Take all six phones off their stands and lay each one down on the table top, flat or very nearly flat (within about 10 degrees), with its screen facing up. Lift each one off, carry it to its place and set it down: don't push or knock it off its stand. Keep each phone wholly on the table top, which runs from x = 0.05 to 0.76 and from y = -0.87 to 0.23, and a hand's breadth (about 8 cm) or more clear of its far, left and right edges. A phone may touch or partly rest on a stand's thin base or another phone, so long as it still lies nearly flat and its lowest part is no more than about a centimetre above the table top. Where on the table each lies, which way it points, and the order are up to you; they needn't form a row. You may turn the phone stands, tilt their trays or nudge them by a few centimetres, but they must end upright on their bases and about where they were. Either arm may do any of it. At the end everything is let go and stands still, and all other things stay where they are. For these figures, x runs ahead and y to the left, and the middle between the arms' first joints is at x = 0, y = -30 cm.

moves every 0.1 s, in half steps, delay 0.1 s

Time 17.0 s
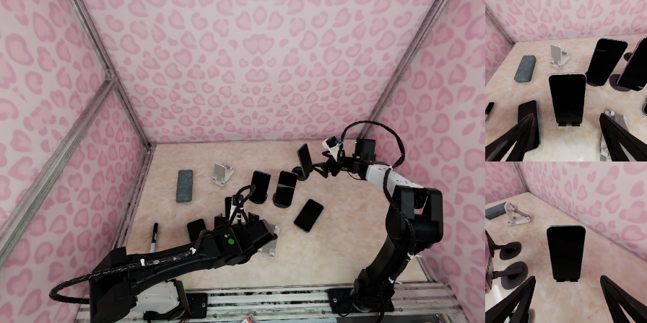C550 R580678403435548559568501574089 L492675336492554584600505507089

R465548539 L508546537498506493500
R463552538 L510542539500506494500
R465550534 L512540540499506496500
R467546533 L508544539
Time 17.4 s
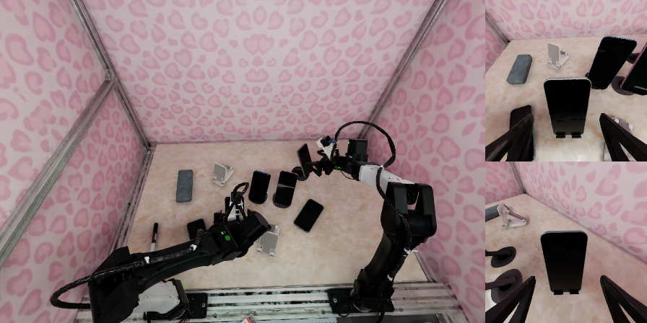C550 R574683407435547560568502573089 L491680342493554584600503506089

R468538531 L505544534
R470532532500498500500 L500542530496502501500
R478522526502498501495 L502534518496502501495
R486518521502498501495 L503528510496502499495
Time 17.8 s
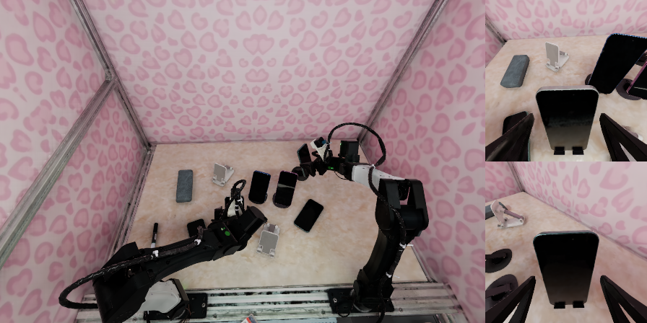C550 R571686410435547559568502573088 L491683347493555583600504506088

R492518512 L505522504
R492518510 L504522501
R492518510 L502522501
R492518510 L500524500
